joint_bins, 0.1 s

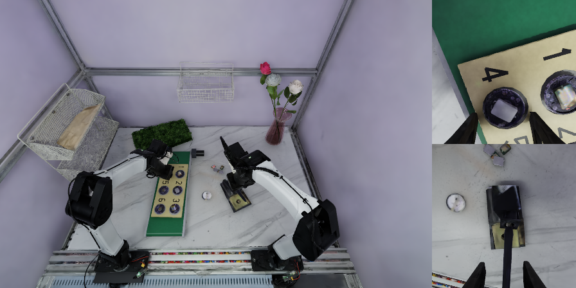R joints 31 83 73 -66 4 12, 259 -158 163, 22 6 -97, 32 -95 2, 41. L joints -18 102 70 -40 0 0, 367 184 67, 28 -9 -96, -31 -95 0, 57. Camera -126 -59 897, 63 -1 -77, -1 -100 0

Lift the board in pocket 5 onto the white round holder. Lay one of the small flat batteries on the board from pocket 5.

126 136 132 133 126 120 113 128 124 131 123 129 128 156
